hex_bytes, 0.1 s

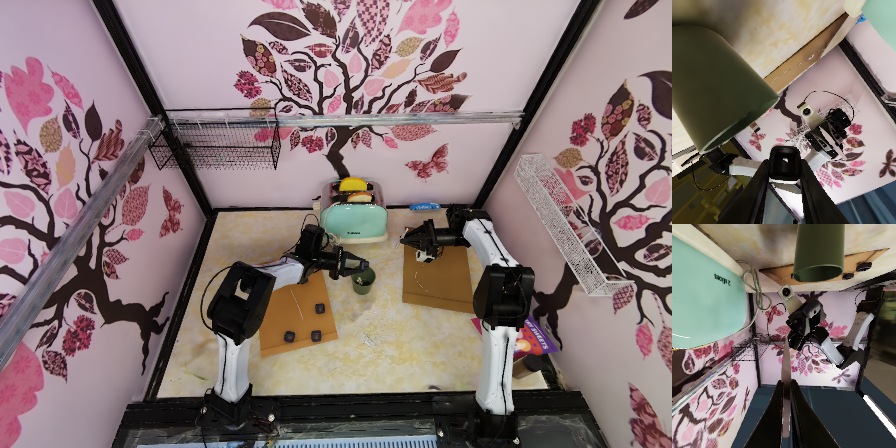R 211 695 533, -98 17 6, -6 -2 -100, 9. L 74 769 487, 96 29 4, 16 -62 77, 30. Camera 907, 0 76 65, 100 0 0

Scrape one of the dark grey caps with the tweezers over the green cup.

800800800800800800FFF80A7FD80085978277EC99
